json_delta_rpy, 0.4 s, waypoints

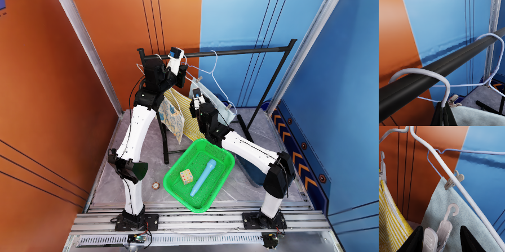R 459 3 384, 99 11 1, 11 -96 25, 45. L 497 67 523, 81 -58 0, -58 -80 -14, 3. Camera -129 54 877, 64 -1 -77, -1 -100 0

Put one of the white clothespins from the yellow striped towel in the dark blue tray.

{"right": {"position": {"x": -3.3, "y": 18.5, "z": -3.7}, "rotation": {"roll": -11.2, "pitch": -1.0, "yaw": 14.8}, "grip": 0.41}, "left": {"position": {"x": 0.2, "y": -0.7, "z": -3.0}, "rotation": {"roll": -1.1, "pitch": 1.1, "yaw": -0.4}, "grip": 0.00}}
